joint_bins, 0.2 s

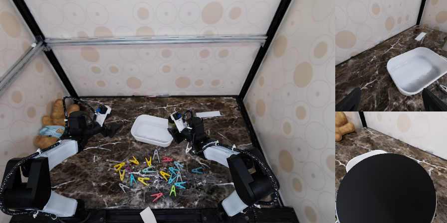R joints 23 90 42 22 -16 -8, 386 -91 148, 68 59 -43, 65 -76 -1, 45. L joints 0 87 44 17 41 20, 406 197 189, 68 -66 -33, -70 -71 -4, 86. Camera -123 -63 883, 64 0 -77, -1 -100 0

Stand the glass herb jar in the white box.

126 150 159 112 100 112 0 121 145 156 98 143 149 224
